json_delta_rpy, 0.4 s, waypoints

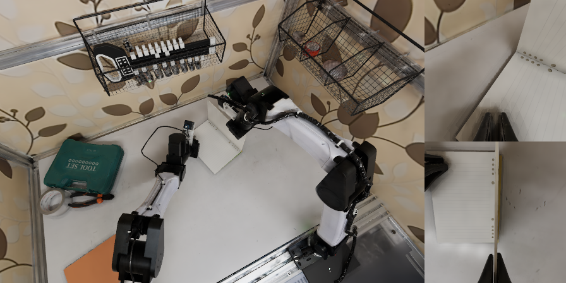R 456 -220 141, 27 5 -96, 28 -96 3, 2. L 551 -75 24, 63 -55 -55, -66 -75 0, 12. Camera 170 16 766, 40 -19 -90, -43 -90 1

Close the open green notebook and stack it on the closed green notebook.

{"right": {"position": {"x": -9.3, "y": 34.5, "z": -1.3}, "rotation": {"roll": -10.6, "pitch": -3.5, "yaw": -0.2}, "grip": 0.38}, "left": {"position": {"x": -4.2, "y": 2.9, "z": -34.4}, "rotation": {"roll": 1.6, "pitch": 2.1, "yaw": 0.0}, "grip": 0.12}}
